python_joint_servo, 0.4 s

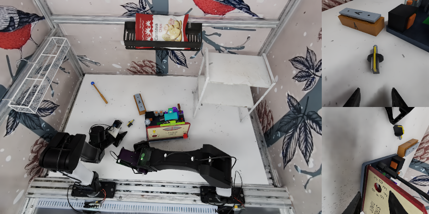R joints 79 109 79 -42 42 -35, 191 75 107, 69 8 -72, 68 26 68, 38. L joints -3 93 9 53 27 21, 305 213 26, 73 -47 -49, -58 -81 -9, 41. Camera -108 -19 932, 54 2 -84, 4 -100 0
right.servo_j([1.377, 1.907, 1.387, -0.739, 0.741, -0.619])
right.gripper.move(0.038)
left.servo_j([-0.056, 1.625, 0.157, 0.917, 0.464, 0.359])
left.gripper.move(0.041)

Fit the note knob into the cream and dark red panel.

right.gripper.move(0.039)
left.servo_j([-0.101, 1.814, 0.253, 1.069, 0.476, 0.245])
